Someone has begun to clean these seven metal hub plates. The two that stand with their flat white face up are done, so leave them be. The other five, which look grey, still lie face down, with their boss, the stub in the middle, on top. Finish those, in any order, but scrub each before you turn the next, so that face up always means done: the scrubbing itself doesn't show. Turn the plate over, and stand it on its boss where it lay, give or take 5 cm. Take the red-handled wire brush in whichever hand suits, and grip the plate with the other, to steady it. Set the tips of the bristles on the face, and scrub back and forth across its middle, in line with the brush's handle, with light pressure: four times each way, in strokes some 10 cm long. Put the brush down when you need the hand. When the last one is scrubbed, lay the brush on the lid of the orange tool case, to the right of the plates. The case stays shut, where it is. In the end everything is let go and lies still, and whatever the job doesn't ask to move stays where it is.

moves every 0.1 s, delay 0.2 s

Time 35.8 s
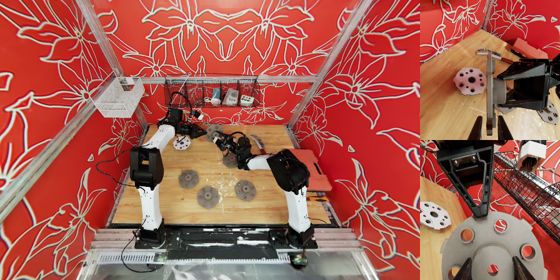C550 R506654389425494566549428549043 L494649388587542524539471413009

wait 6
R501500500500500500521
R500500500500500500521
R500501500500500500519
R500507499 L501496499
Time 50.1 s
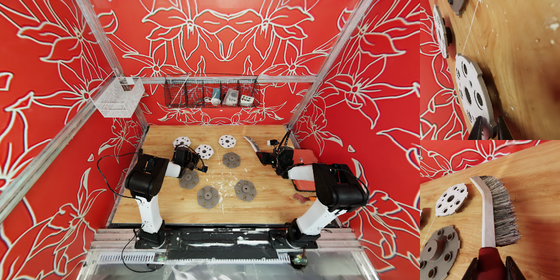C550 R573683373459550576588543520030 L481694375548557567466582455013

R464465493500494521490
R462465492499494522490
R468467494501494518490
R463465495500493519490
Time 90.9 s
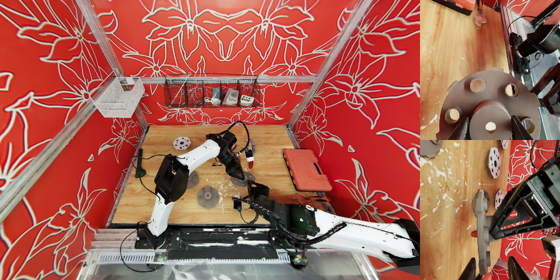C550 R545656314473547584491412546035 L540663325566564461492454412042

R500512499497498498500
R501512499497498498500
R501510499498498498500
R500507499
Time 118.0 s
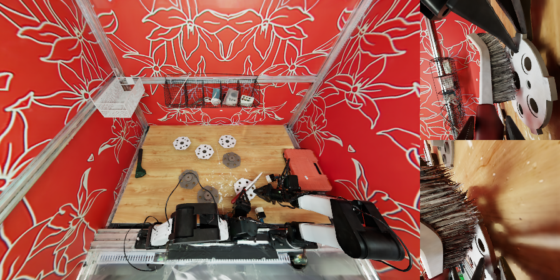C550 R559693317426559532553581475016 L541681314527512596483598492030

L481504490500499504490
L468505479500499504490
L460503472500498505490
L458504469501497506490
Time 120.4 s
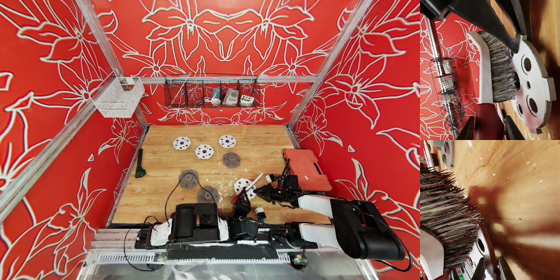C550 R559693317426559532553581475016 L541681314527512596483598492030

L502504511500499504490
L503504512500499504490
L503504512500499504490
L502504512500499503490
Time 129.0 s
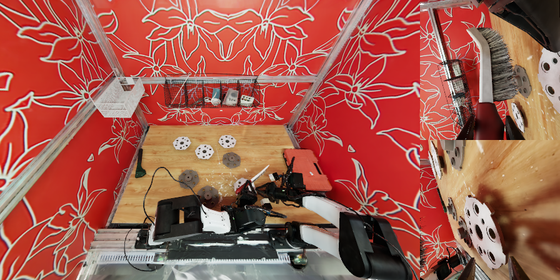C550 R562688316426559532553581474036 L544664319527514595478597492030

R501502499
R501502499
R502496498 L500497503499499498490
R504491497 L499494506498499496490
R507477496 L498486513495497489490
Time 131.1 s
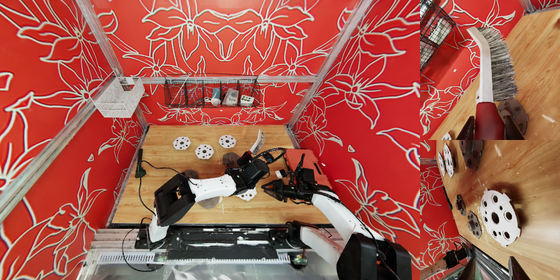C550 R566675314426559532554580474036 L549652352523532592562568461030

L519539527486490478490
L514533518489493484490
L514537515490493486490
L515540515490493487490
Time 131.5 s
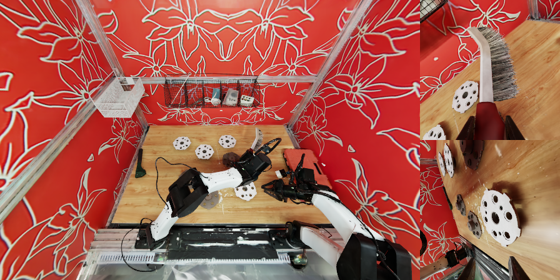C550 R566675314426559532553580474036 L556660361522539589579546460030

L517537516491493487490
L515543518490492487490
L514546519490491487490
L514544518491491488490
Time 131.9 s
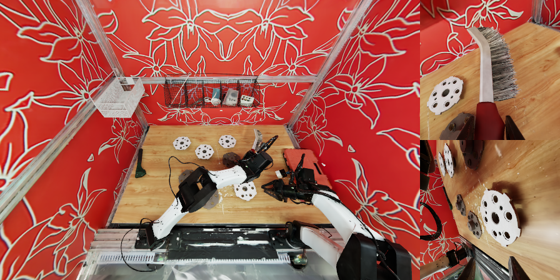C550 R566675314426559532553580474036 L561669366523543588588530463030

L513546516490492489490
L511545514490492490490
L510541513491493491490
L505532508494495495490
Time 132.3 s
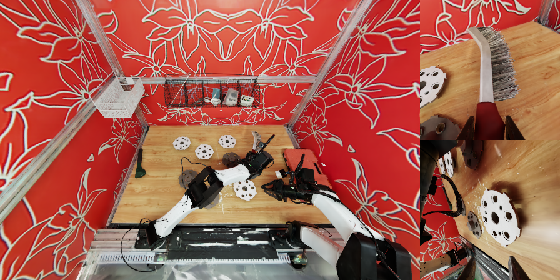C550 R566675314426559532553580474036 L567679372522547586594513469030

L501532504495496498490
L500530502496497499490
L501529503497498499490
L499527502
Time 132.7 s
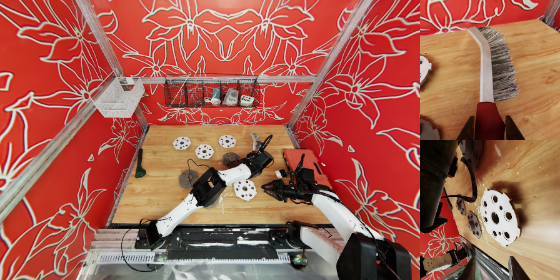C550 R566675314426559532553580474036 L570685375522549584596503473030

L498526502
L498524502
L498523502
L498523502
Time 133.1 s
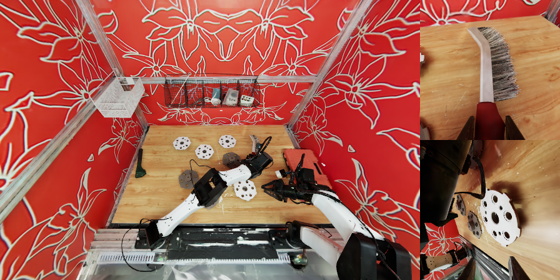C550 R566675314426559532553580474036 L570689375522551583597501474030

L499522503
L499521502
L498520502
L498517502
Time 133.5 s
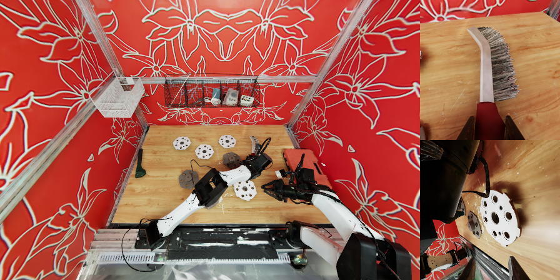C550 R566675314426559532553580474036 L570692375522551583597501474030

L498515502501500502527
L498515502500499502527
L498515502500499502523
L496517501499499503500
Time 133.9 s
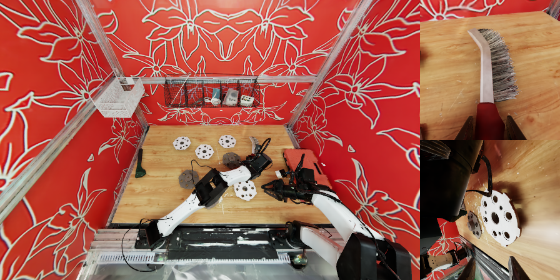C550 R566675314426559532553580474036 L571692375522551583597500474044

L494517500499500504500
L495512500499500504500
L496506499
L497505499
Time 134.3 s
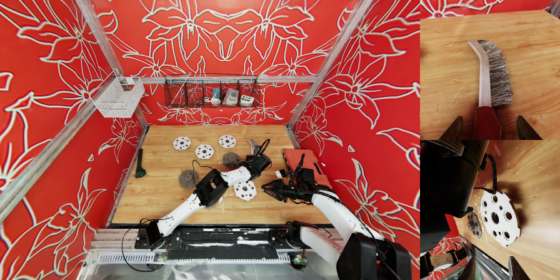C550 R566675314426559532553580474036 L571695376522551583597500474055

L498505498
L498505498
L498505498
L498504498
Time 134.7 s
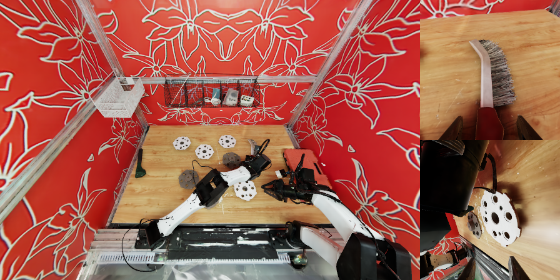C550 R566675314426559532553580474036 L570695376521551583597501475055

L499503498
L500502499
hold
hold
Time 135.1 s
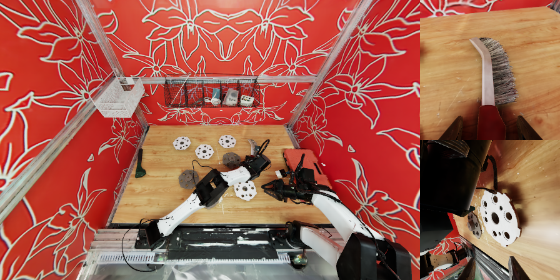C550 R566675314426559532553580474036 L570696376521551583597502474055

hold
L501498499
L501497500
L501497500
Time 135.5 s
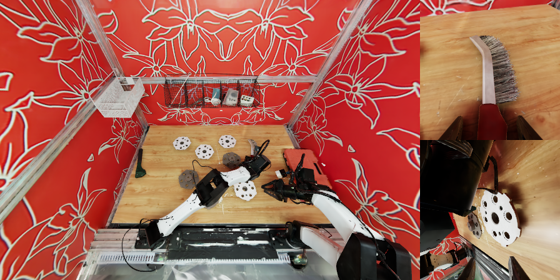C550 R566675314426559532553580474036 L569697376520552583597503474055

L501497500
L501493499
L500489498
L499478494
L497466490
R494501501500498498530 L491453490500501499500
R487501502500496496530 L486440490499502499500
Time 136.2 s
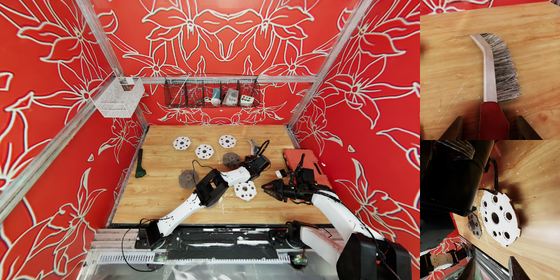C550 R566675314426559532553580474036 L569698375519553583597504475055

R477502504501493492516 L480434497498505499479
R469502507501491489500 L475433502497508499479
R470502510502493488500 L472442506496509500489
R470503514503494487500 L467452509494510502500
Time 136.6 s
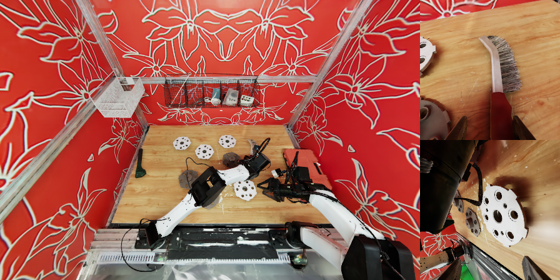C550 R560675314426562526558578478065 L563689372519556581596508472040

R470505515503495487500 L466460508493511504500
R467505515503494486500 L466463504492513505500
R479503513503497489500 L479468499494511503500
R478503514505497489500 L479465497494512502500
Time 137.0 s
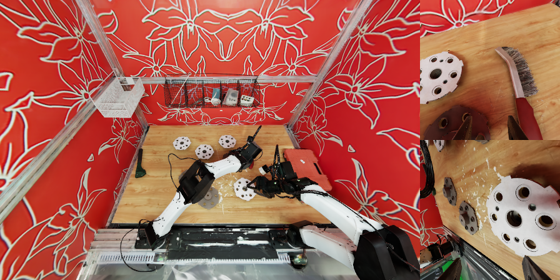C550 R549676315431570517569571487065 L551678376520562576594510467035

R475504512506496488500 L476464496494513502500
R466505512506492487500 L469461496492514502500
R476503510505495490500 L476463497495511500500
R477503512506495490500 L474461496495512500500
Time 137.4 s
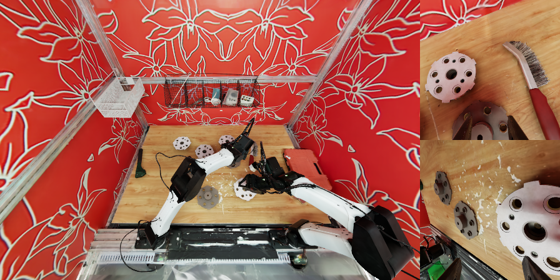C550 R540677317438577513577563495065 L543674377523569569590513458035

R475504511507494489500 L473463492493514500500
R465505510507491487500 L468463488491517501500
R477505506506494490500 L477467489493514499500
R478506506506494489500 L475464489493514499500
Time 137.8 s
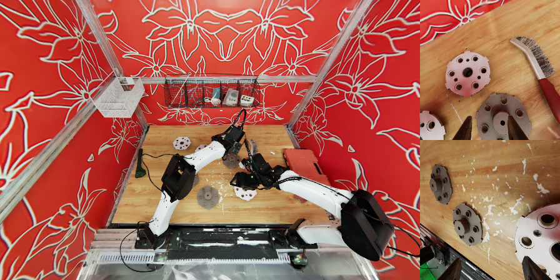C550 R530677321444582512583556506065 L533667379526574562585513449035

R477507506507493487500 L475462487492516498500
R467507507508490486500 L472457485492518498500
R464507507509488486500 L471450482492519495500
R466508507510488485500 L471448480492519494500
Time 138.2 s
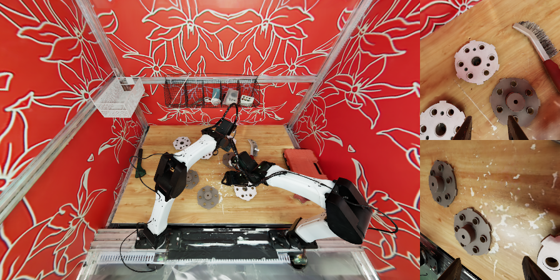C550 R519677323450585512586549516065 L522664378528581551579511440035

R469509507510489485500 L476451476492519493500
R469510506511488485500 L481456470492520492500
R469510506511488485500 L484461465491521491500
R470510506511488485500 L486461465491520491500
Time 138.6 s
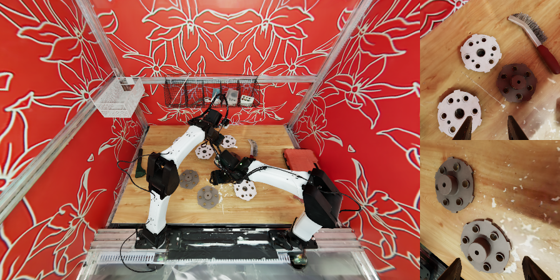C550 R504678326456589514587538531065 L512655377535585540571504429035

R468510506512488486500 L491460464493520488500
R469510506513488486500 L495460462493519486500
R469511506513488486500 L498465459493518486500
R471511506513489487500 L502465460494517485500
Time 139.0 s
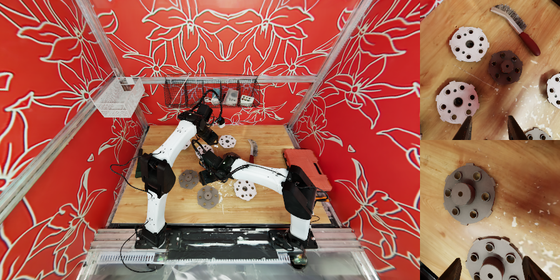C550 R491678329462591519585527545065 L505649371544586525559494419035

R477511506512490488500 L505465463496515484500
R483510504510491488500 L506466467498512485500
R487510504509493489500 L506469470498510486500
R490509503508494490500 L505473474498509488500
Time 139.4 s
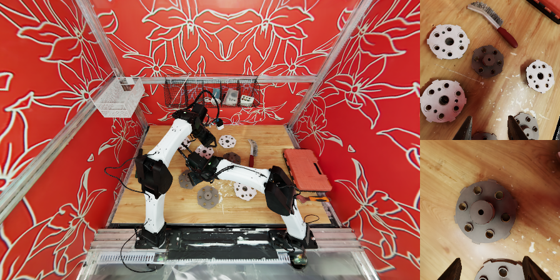C550 R479679332465590525581515557065 L505646363553584513547483413035

R497510500506495491500 L504476479498507490500
R498510499505496492500 L503479481498505491500
R498510499504497493500 L502479482499504491500
R495509499504497493500 L502478483499504491500
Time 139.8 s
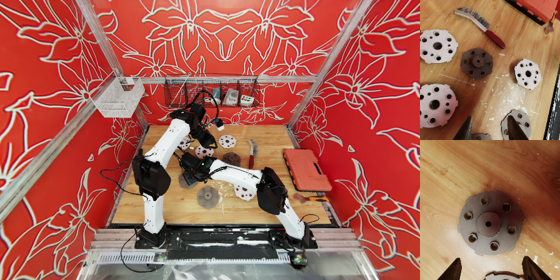C550 R474680333467590529578508562065 L505643359558581508541479411035

R495510498504496493500 L502477484500504491500
R495510498504496493500 L502476485500504491500
R496510498504496493500 L502476484500504491500
R499510498504497494500 L502477484500504492500
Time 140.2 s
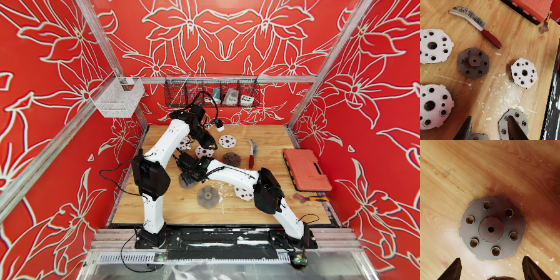C550 R471680334468590530576506564065 L506644358560580505539477411035

R502510497503498494500 L502477485500503492500
R503509497502499495500 L502478486500503493500
R503509497502499495500 L502478487500502493500
R503509497502499495500 L501478487500502493500
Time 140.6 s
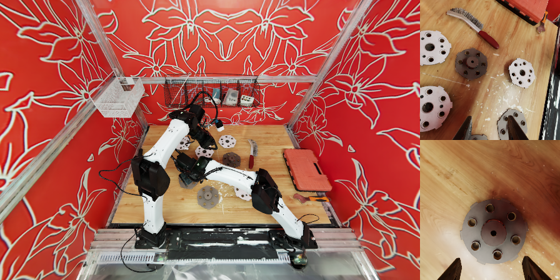C550 R470680334468590531575504566065 L506643357561579504537476410035

R503509497502499495500 L502478488501502493500
R503509497502500496500 L501481489501502494500
R502507498501500497500 L501488492500501496500
R502504500 L501497496
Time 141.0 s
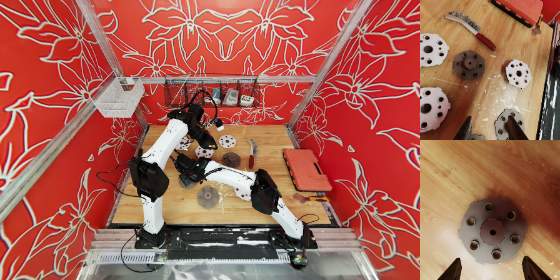C550 R470681334470590532575501567065 L506640355564577504535475410035

R503503501 L501504499
R502503500 L500506501
L500505502
L500504502
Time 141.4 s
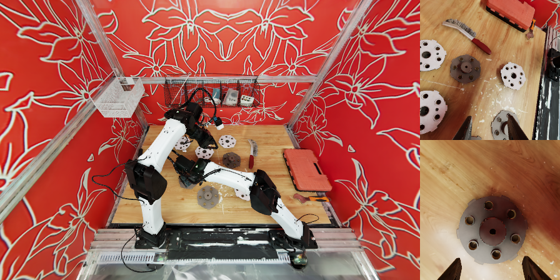C550 R470682334472590533574499567065 L506636353566575503533474409035

L500504502
L500504502
L500504502
L500503502
L500503502
L500503502
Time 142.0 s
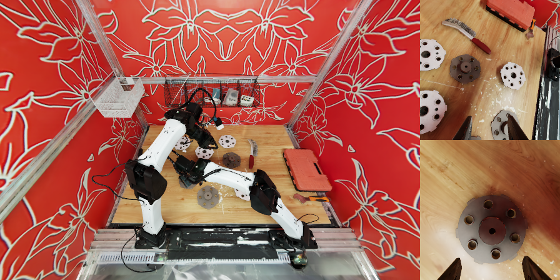C550 R470682333472590533574499567065 L506636353566575503533474409035

L500503502
L500502501
hold
hold
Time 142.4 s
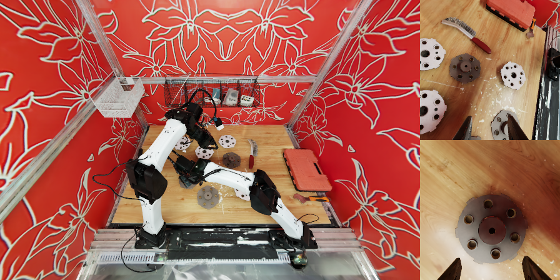C550 R471682333472590533574499567065 L506637353566575503533474409035

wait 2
R498503502
R496506505
R493514508
R489520510500501501500
R487517512
R487510513501501503500
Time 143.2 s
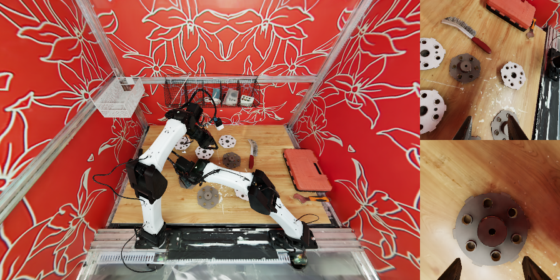C550 R470686333474591532574498567065 L506637353566575503534474410035

R488503513502501504500
R488499512502500504500
R489500510502500504500
R490501510502500504500
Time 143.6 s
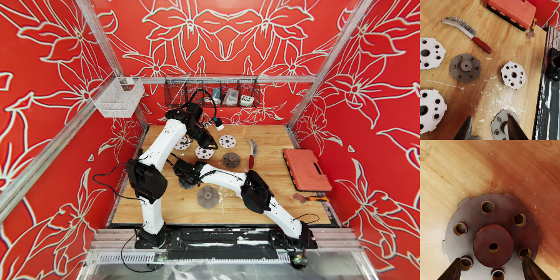C550 R469693335475592531575497566065 L506637353566575503534474410035

R492500508501500503500
R492500509501500503500
R491501509
R492500508
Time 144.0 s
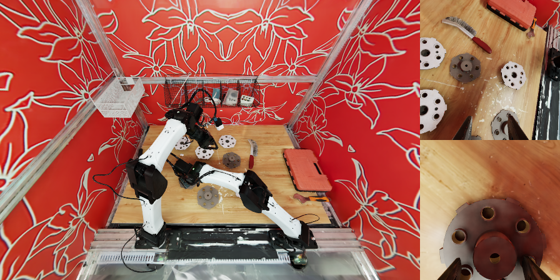C550 R468694336475591532575498566065 L506637353566575503534474410035

R493498506501500503500
R494496505501500503500
R493494505501500503500
R494495505
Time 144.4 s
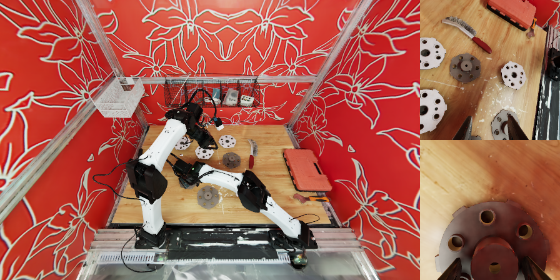C550 R467696337475591532575498566065 L506637353566575503534474410035

R494495505
R496496504
R497498503
R498499502
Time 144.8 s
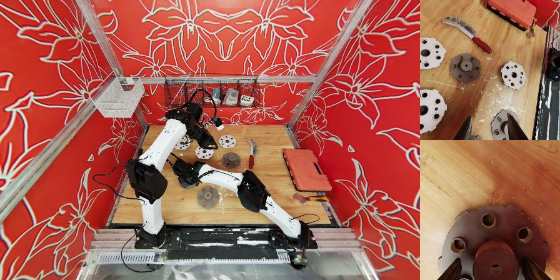C550 R466695338474591533575498566065 L506637353566575503534474410035

hold
hold
hold
hold
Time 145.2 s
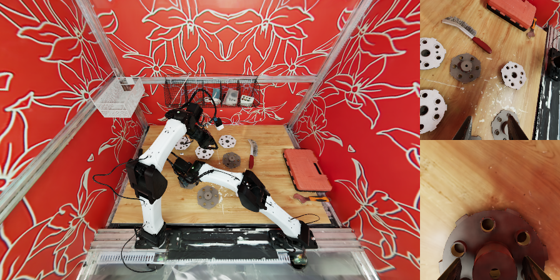C550 R465695339473590533575499566065 L506638353566575503534474410035

R500500499500499500460
R500500499500499500460
R500500499500500500460
R500500499500500500460
